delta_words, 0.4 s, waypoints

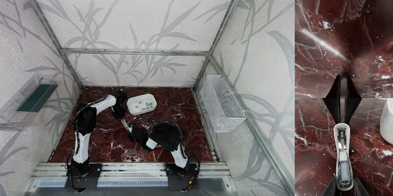R -111 889 398, -57 48 67, 76 0 65, 28. L -187 858 478, 6 99 -10, 75 3 66, 11. Camera 901, 2 78 63, 100 -3 0

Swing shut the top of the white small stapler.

R right 3 down 8 near 4 tipnear 1 ccw 1 tipright 2 close 5 L right 7 up 2 near 9 ccw 3 close 1
